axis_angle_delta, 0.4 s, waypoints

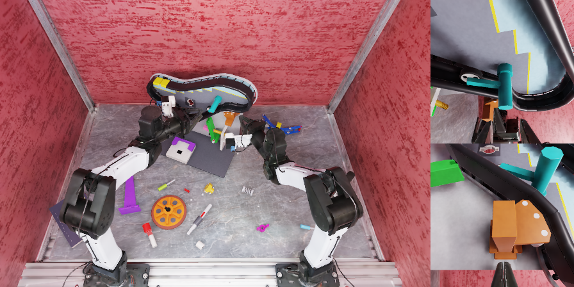R 487 -104 229, 87 49 -1, 0 1 100, 0. L 465 53 277, 59 -80 -7, -6 -13 99, 28. Camera -132 21 962, 57 -3 -82, -1 -100 3

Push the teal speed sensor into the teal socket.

right position: 0.2 0.5 0.0; rotation: 0.40 -0.10 -0.91 0.4
left position: 0.0 0.0 0.0; rotation: 0.15 0.95 0.27 0.1; gripper: 2.7
